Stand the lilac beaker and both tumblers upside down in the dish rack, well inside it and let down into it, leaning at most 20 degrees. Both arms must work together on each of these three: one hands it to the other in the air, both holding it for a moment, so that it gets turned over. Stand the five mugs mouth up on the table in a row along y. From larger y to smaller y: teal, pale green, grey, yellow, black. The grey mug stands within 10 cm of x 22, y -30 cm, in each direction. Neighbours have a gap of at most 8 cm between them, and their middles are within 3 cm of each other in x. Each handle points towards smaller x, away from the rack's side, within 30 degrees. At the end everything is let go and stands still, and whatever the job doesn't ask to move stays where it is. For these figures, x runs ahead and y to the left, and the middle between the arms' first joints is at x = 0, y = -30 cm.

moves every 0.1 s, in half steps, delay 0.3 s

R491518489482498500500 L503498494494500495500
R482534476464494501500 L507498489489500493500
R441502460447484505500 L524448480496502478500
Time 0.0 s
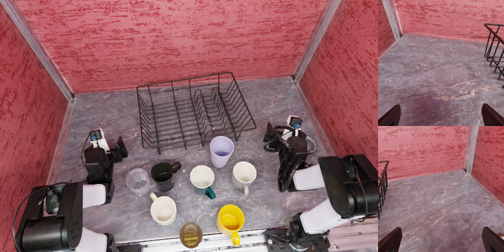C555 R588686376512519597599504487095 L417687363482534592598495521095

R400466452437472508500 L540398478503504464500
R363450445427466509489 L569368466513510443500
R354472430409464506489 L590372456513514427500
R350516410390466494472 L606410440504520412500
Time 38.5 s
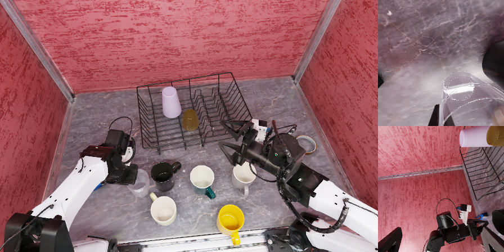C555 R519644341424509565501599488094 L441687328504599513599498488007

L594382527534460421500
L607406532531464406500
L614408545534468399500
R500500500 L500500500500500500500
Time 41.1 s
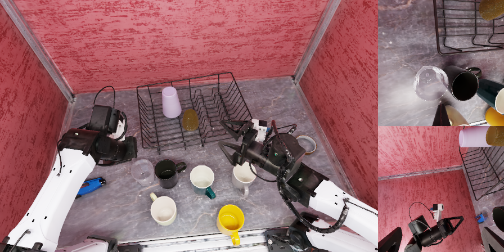C555 R519644341424509565501599487094 L449667338517595527598480509013

L487536493492506517500
L490520497497504512500
L492512497497504510500
L492512495497504510500
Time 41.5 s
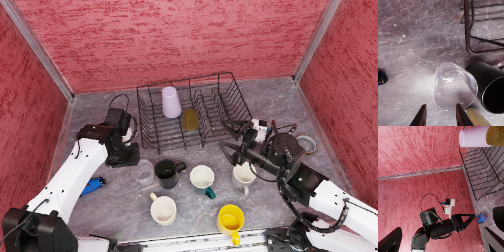C555 R519644341424509565501599487094 L445677337507598518599492506036

L493512491495504510500
L493512491495502510500
L495510491495502508500
L497508494495502506500
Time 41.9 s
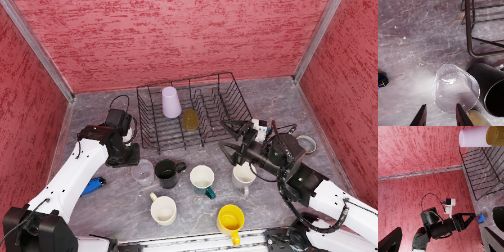C555 R519644341424509565501599487094 L445678337506598519600493505036

L497506494496500504500
L499504494
L499502494
L500500496
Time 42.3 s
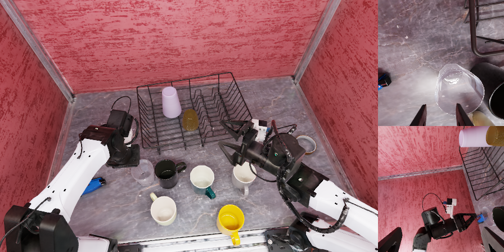C555 R519644341424509565501599487094 L445679337503598518600496504036

hold
hold
hold
hold
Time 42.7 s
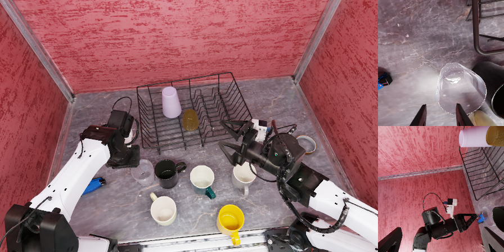C555 R519644341424509565501599488094 L444679336502599517600497504036

hold
L502506504
L501514508502500500500
L499538506
L499560506
L499570508
L502568516506500501500
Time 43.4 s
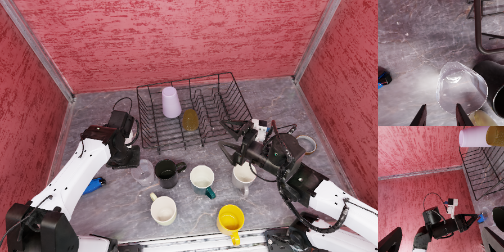C555 R519644341424509565501599488094 L444681336502599516600498504036

L502558520508500499500
L502550518506500499500
L501530516506500499488
L501514514506500499488
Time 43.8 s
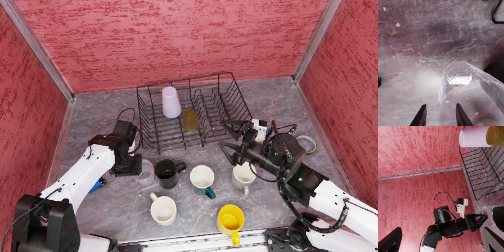C555 R519644341424509565501599488094 L444693334501599512600499504036

L501504512506500499470
L501502510506500499476
L499502506504500500492
L499502506504500500493
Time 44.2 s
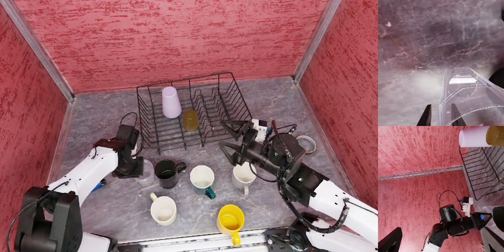C555 R519644341424509565501599488094 L444697335501599513600499504017

L499502506504500500493
L499502506504500500493
L499502506
L499502506
L500500504
L500500502502500500493
L490484497500502500493
L481470490498502500493
L471426485496500500493
L465382483494498499493
L495334506512490483493
